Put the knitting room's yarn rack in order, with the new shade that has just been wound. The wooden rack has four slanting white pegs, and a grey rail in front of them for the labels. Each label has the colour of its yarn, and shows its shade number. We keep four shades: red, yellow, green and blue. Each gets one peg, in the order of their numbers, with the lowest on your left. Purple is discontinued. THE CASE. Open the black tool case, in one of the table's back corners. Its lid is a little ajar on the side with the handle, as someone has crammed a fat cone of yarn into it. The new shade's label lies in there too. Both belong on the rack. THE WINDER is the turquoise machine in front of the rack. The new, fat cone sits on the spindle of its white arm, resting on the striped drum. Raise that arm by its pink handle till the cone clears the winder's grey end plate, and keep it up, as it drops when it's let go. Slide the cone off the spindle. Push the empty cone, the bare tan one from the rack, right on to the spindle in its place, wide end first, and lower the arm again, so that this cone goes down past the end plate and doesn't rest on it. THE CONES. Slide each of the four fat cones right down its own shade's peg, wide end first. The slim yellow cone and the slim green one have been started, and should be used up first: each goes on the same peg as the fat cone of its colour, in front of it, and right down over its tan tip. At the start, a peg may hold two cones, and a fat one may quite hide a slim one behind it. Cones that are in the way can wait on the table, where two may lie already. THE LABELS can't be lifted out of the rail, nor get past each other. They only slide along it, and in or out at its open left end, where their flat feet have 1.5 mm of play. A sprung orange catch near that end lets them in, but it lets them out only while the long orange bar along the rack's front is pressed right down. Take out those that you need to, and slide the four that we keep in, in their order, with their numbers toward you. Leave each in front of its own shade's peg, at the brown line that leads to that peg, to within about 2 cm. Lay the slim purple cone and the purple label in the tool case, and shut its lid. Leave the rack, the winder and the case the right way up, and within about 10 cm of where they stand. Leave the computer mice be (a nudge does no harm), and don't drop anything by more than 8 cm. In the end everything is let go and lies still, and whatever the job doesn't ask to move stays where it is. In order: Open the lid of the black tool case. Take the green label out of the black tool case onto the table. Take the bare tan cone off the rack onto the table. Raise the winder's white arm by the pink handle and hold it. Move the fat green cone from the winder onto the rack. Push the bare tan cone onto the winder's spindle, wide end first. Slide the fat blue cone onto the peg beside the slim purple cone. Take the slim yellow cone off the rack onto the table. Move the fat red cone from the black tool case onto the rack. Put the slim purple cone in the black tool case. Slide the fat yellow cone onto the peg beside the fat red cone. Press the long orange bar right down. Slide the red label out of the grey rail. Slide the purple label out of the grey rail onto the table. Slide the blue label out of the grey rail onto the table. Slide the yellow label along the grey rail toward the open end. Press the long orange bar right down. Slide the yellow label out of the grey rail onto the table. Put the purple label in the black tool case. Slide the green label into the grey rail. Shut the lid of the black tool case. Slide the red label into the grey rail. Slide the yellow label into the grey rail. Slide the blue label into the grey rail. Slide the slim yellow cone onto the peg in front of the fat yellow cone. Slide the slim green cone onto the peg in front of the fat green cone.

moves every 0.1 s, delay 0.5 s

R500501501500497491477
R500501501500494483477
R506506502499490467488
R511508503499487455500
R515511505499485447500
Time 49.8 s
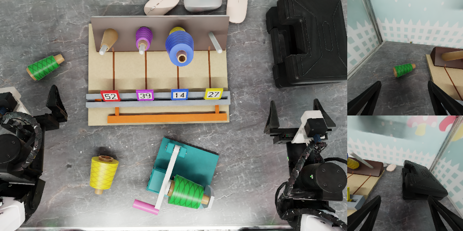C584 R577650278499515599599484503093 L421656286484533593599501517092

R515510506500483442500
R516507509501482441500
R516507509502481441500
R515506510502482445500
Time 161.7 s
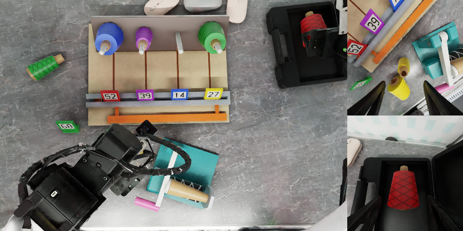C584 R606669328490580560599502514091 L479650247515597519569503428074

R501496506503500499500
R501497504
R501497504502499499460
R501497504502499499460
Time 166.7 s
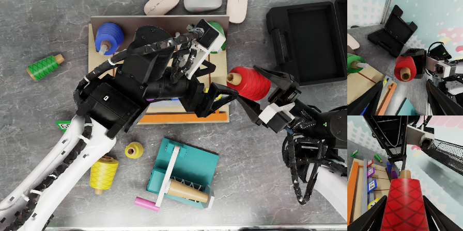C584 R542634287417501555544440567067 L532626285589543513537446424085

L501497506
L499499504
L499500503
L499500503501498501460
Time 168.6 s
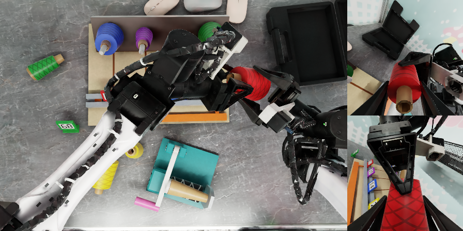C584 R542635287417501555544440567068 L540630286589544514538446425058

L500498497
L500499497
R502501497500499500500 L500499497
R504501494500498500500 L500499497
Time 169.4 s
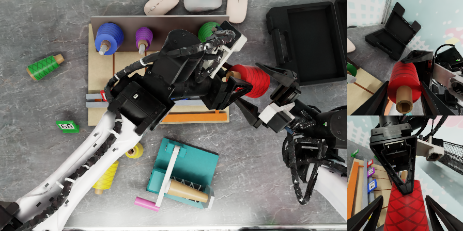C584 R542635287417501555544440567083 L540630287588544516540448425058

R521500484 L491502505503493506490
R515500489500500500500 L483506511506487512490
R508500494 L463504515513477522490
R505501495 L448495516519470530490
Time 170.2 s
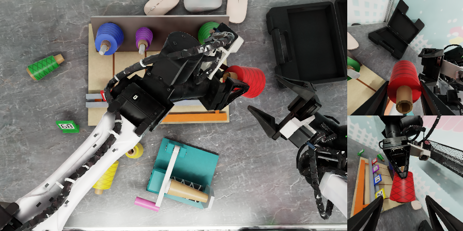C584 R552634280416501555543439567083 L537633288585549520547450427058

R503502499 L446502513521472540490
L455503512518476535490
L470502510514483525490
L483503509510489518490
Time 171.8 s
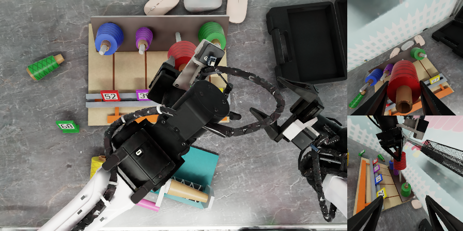C584 R553634279416501554543440567083 L511627292510560579587532464058

hold
hold
L501502501
L502503503
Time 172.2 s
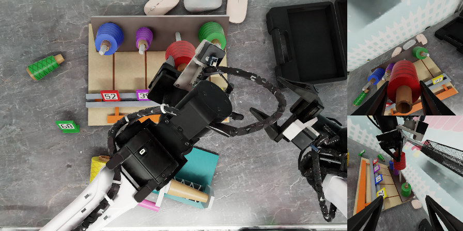C584 R553634279416501554543440567083 L510627293508560580587535465058

L502506506
L502509509
L500509510
L501506508
L499503507
L499503506
L499504504
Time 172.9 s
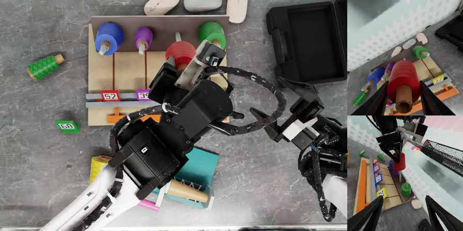C584 R553634279416501554543440567083 L510630293507561579586536465058

L499505503
L499505503
L498505503
L500508505
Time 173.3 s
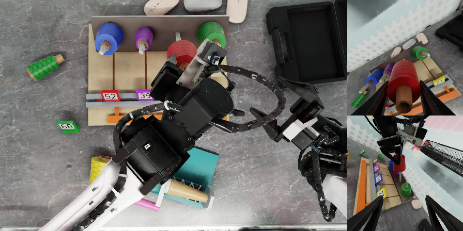C584 R553634279416501554543440567083 L511630294508560580587536465058

L501509507499501498490
L504514514
L505520520501502498490
L505532528
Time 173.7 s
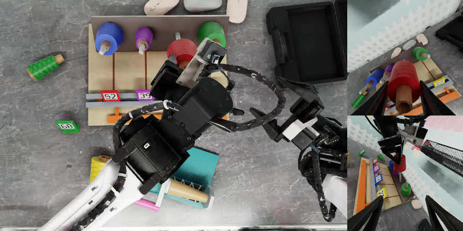C584 R553634279416501554543440567083 L511630295508559580587535465058

L504538534
L504541536
L504541538
L504533530500502499490
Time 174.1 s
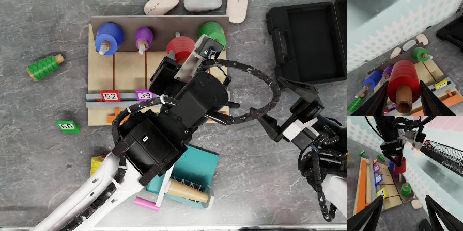C584 R553634279416501554543440567083 L511634299509560580587534465058

L503527524
L502520516499501501490
L501514511
L501508505
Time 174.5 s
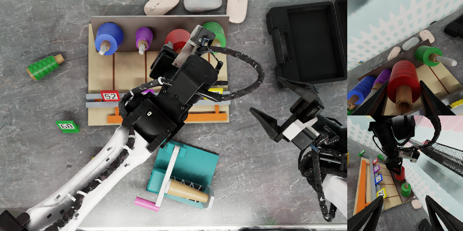C584 R553634279416501554543440567083 L510648310509560580587534465058

L501504502
L501502501
L501502501
L501502501
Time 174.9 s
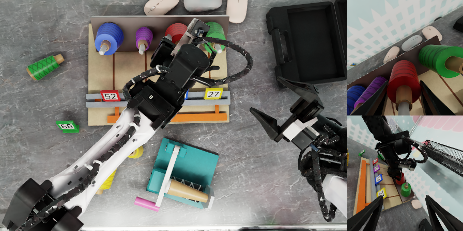C584 R553634279416501554543440567083 L510656316509560580587534465058

L501502500
hold
hold
hold
hold
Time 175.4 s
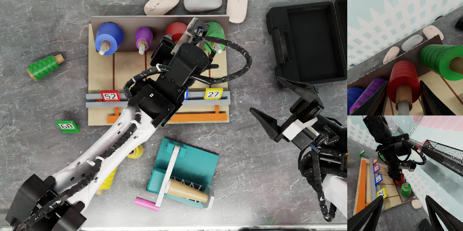C584 R553635279416501554543440567083 L510657317509559580587534465058

hold
hold
L500501500499500500529
L500502500499500500529
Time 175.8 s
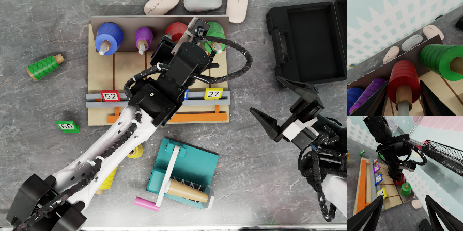C584 R553635279416501554543440567083 L510657317509560580587535465058

L500501500499500500525
L497502500
L496502501
L496502501
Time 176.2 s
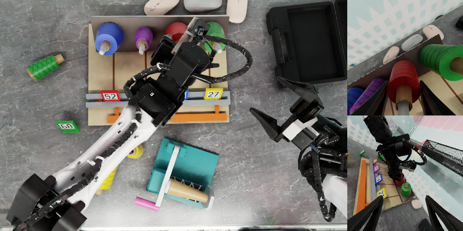C584 R553635279416501554543440567083 L510657317509560579587534464060

L496502501
L496502501
L496502501
L495500497
L494498494500498501500
L492492485
L489486475499497502500
R496503508493505503500 L487473461499497500500
R493506517487510505500 L490454453501496497500
R474509525476517506492 L487437446504495490500
R456508529467522507492 L483429444506493485500
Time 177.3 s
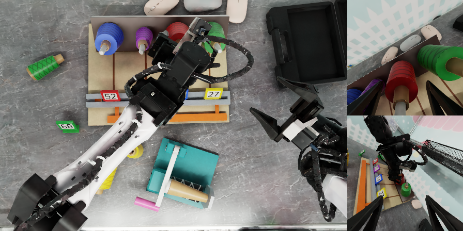C584 R553635279416501554543440567083 L510657316509561579587534463085

R443503527464526502495 L463444451506490482500
R444503526462529498500 L447459462505487480500
R449510523462533492500 L434479477505486480500
R452516520463534487500 L427488491506485479500
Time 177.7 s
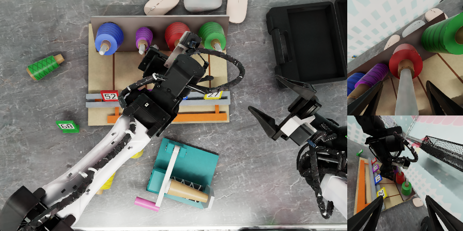C584 R550638282419504559549449571081 L504656305504565576586536465085

R452518519469535480500 L427493500507486478500
R452520521475535475500 L431496503508488479500
R454528526483532472500 L444493503508491481500
R459532529490529471500 L454491502508493483500
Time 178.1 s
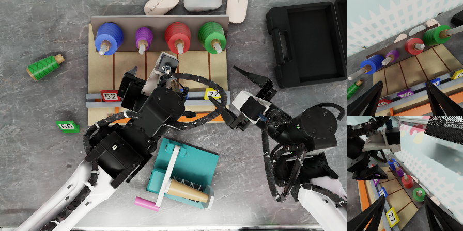C584 R525635287429525566559471575076 L488646290503564577593526475085

R473533533495522476500 L473486499508496487500
R482529535499516482500 L484484497508498490500
R495520527501510490500 L498482498508501492500
R499509521502506496500 L505483498507502493500
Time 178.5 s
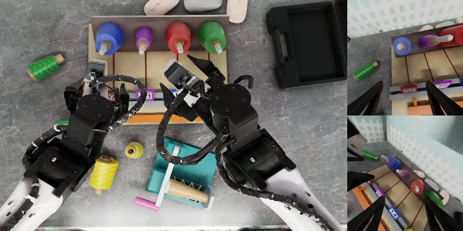C584 R499637294453552571571474565076 L457652289495564577599514495085

R500498511502503499500 L508483499506502494500
R499489509503502501500 L508484498506502495500
R500487507504502501500 L508484498506502495500
R500489506503502501500 L507484498506502495500
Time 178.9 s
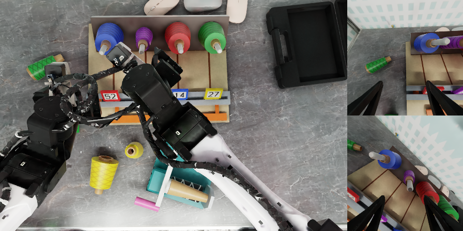C584 R488650303477564574573461557076 L447653288493563577600508502085

R500489505503502501500 L507486499505502496500
R500489505503502501500 L505491500504501497500
R500490504503502501500 L504497500
R500493503 L503501498
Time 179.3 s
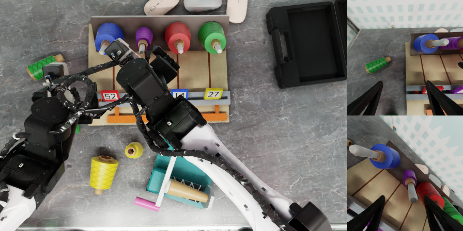C584 R488652305478564573573460556076 L447652289494562578600507502085

R500496502 L502501499
R499496501
R499497501
R499498501
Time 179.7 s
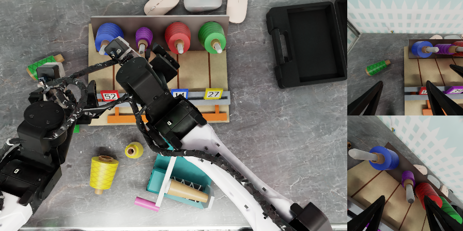C584 R488651306479563575573460555076 L447648289497558581600503502085

R498498500
R499498500
hold
hold
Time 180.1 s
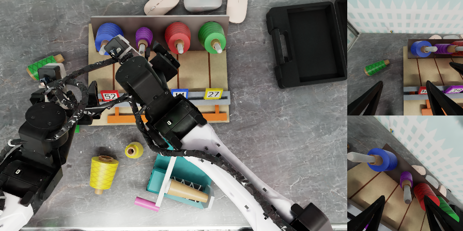C584 R488650306480562575574459554076 L448649288497558581600503501085

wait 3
R499501503
R498502506501499501500
R497507515
R497515522
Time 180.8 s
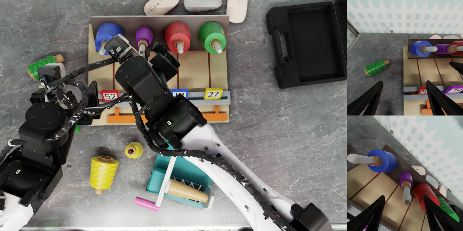C584 R488650306479562576574459553076 L448649288497558581600503501085

R496523526
R496529525498498498500
R495525517498498498500
R495519512498497498500
R496512505498497498500
R497508503499497499500
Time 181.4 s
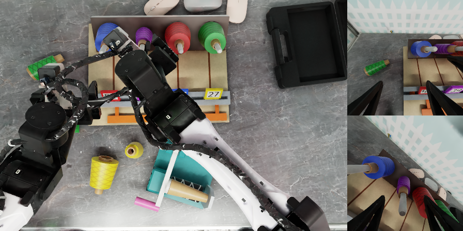C584 R487651312479559578576460551076 L448649288497558581600503501085

R499508500498497499500
R499509499498497498500
R499509499498497498460
R499509499498497498460
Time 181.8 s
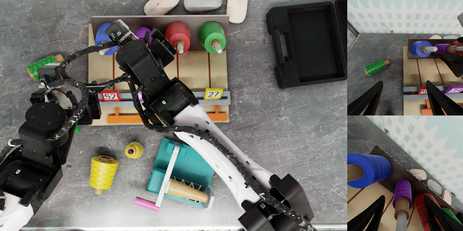C584 R486656317480560577576460551076 L448649288497558581600503501085

R500509499498498498460
R502507500499499498464
R502507500499500499466
R502506500499500499466
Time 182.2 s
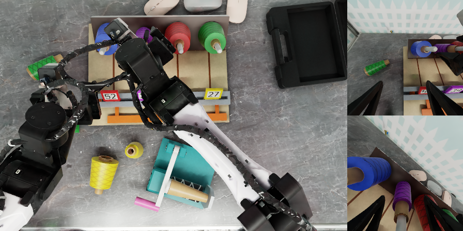C584 R486655317480560577576460551057 L448649288497558581600503501085

R502506500499500499466
R502504497
R503502495498501499490
R504495487
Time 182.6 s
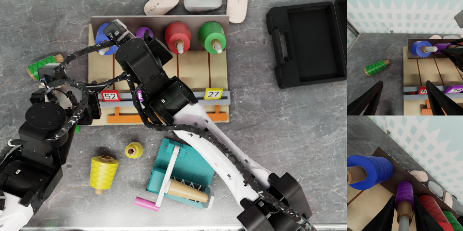C584 R485656317478560577575460553035 L448649288497558581600503501085

R505488480497502498490
R506476468497502498490
R507463456496502497490
R510448446496503497490
R511442441496503496490
R511445442496503496490
R510448445497503497490
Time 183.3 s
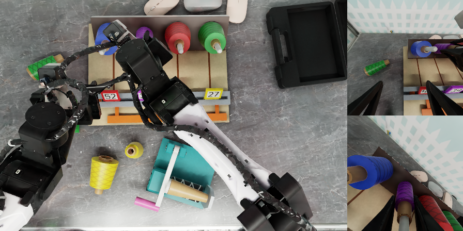C584 R485655317478560577575460553035 L448649288497558581600503501085

R510454454498503497490
R510458459499503497490
R520458477503506498490
R531455490506509498490
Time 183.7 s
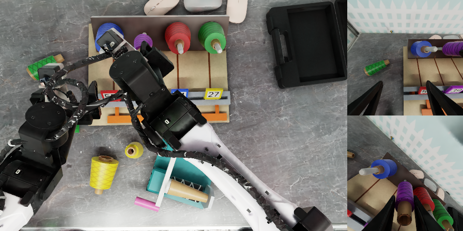C584 R485640304477561576574460554035 L448649288497558581600503501085

R553454504508517502490
R569452514511523507490
R584458521512527512490
R588466522513529516490
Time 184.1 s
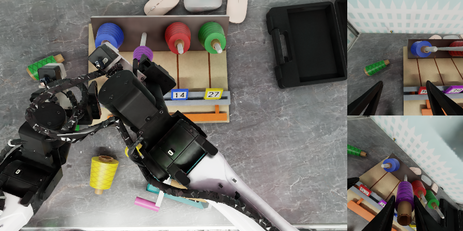C584 R486631294480563575573458554035 L448649288497558581600503501085

R583475520515526519490
R578480520516523520490
R575483519517520520490
R572482521519517520490
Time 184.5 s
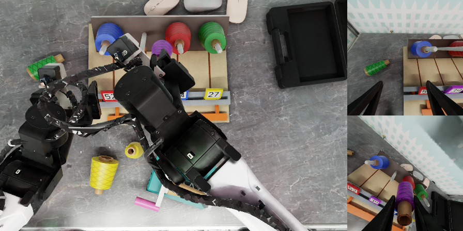C584 R504625299493560580581457540035 L448649288497558581600503501085

R568485520520514520490
R566487520521512519490
R563489520522509518490
R562491520523507516490
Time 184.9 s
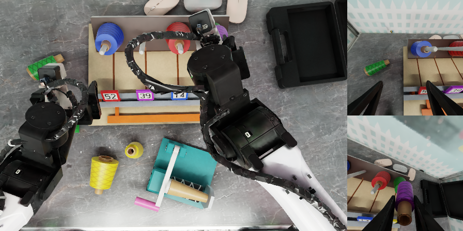C584 R533629308509555583593465513035 L448649288497558581600503501085

R561495521522505514490
R560503523521503513490
R558514522518501511490
R557520520517500510490
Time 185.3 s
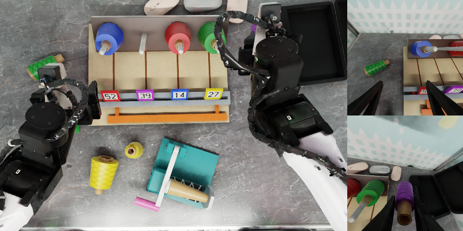C584 R560637314518550585597477493035 L448649288497558581600503501085

R549518517514497508490
R542514516513496506490
R527506513511495504490
R516501512510495502490
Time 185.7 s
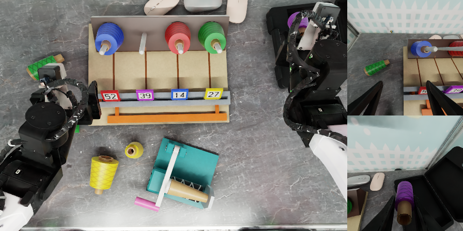C584 R586644321523541588597490480035 L448649288497558581600503501085

R503497511510496500490
R497497511509497499490
R493496509508497499490
R493500506505497500490
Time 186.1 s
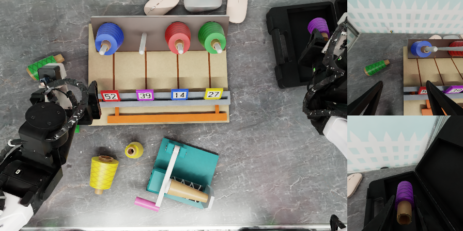C584 R605660323523540589597498476035 L448649288497558581600503501085

R493500504503498500490
R493499502
R493499501
R493499501
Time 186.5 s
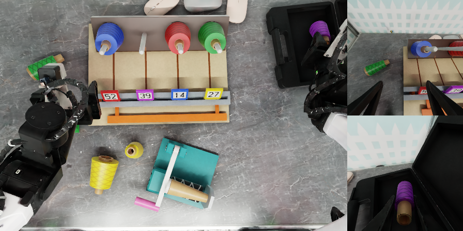C584 R608664325521536591597499478035 L448649288497558581600503501085

R492499501
R492499501
R494499500
R496499500
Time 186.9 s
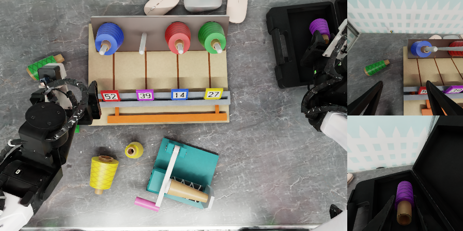C584 R608665326521534592598499478035 L448649288497558581600503501085

R496499500
R496499500
R496499500
R496499500
R497499500
R497499500
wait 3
R500500499 L501506491494502501500
L501512482488503502500
R500500499499500501540 L503513466480506503507
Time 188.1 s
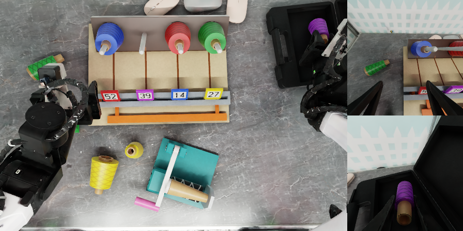C584 R607665326520533592598499479035 L448649288497558581600503501085

R500500500499500501540 L507509454475508502507
R500499500500500501534 L511502443470509501500
R502495501 L511502435466509501500
R503492498 L511505426461508502500
R502491494 L509507419458507503500
R499488485 L510508414454506505500
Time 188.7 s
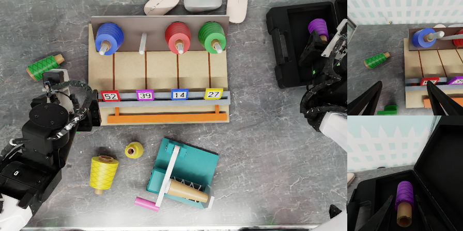C584 R606666325519535592598500480073 L448653281498570571600506497091

R498480480503501498500 L509507411451505507500
R497473477505501498500 L510513419452503508500
R497470478506501498500 L508518426454502510500
R499474484506501498500 L504524445464500509500
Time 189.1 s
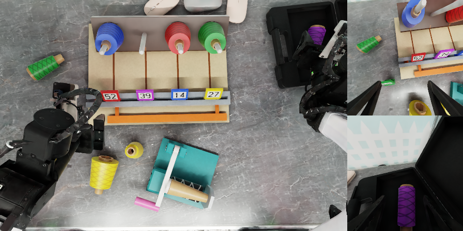C584 R605668324519537591598501480075 L454650266503588548599504486091

R501479490505501498500 L502525461472500507500
R502484497505501498500 L499521475482499505500
R503487500504501498500 L498518483489498503500
R504488502504501498500 L497512485492498502500
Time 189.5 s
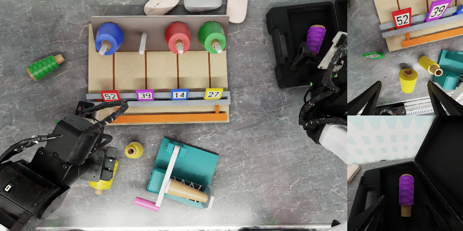C584 R603665315518539590598501480075 L461652247501599510597501477091

R504488503504501498500 L497509487493498502500
R504488503504501498500 L499506490495499501500
R504488503505501498500 L499505491495499501500
R504488503504501498500 L499505491495499501500
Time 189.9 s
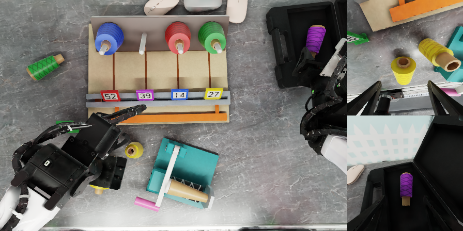C584 R603663312518538591598501480075 L462659240496600492597502476091

R503490502503501499500 L498505490495499501500
R503493501 L498505490495499502500
R503496501 L498504492496499502500
R502499501 L498502495497499501500
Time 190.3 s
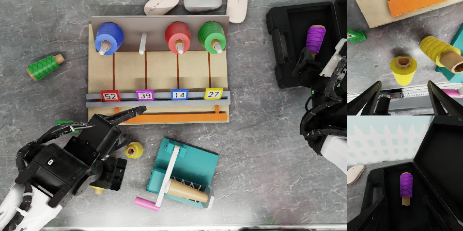C584 R603663312519537591598501480075 L461660240496599491597502476091

L498500496
L498499498
L498499499
hold
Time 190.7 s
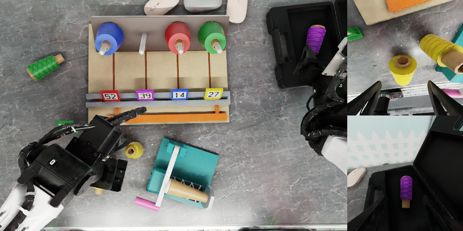C584 R603660313519534592598501480075 L462661238495599488597502476091

hold
hold
hold
R500502500
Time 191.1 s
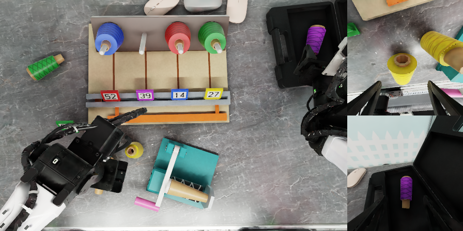C584 R603660313519534592598501480075 L461661237495599486597502477091

R500502499
R500503499
R500502499 L500504501
R499503499 L500507502502501499500
